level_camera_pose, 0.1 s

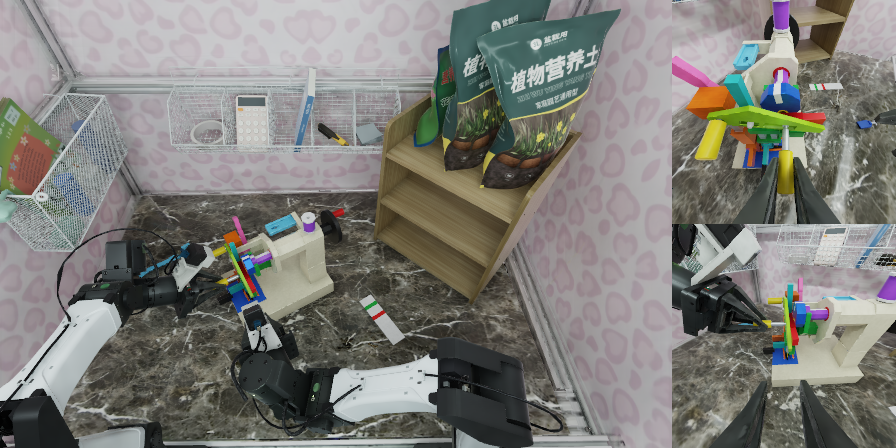R -161 698 332, -45 25 86, 89 1 46, 34. L -254 699 422, 75 51 43, 49 1 -87, 13. Camera 879, -1 77 64, 100 1 0
R460674333455525586589501546034 L436675355575551543549501413013

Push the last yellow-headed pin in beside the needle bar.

L437674357574550544550501414000
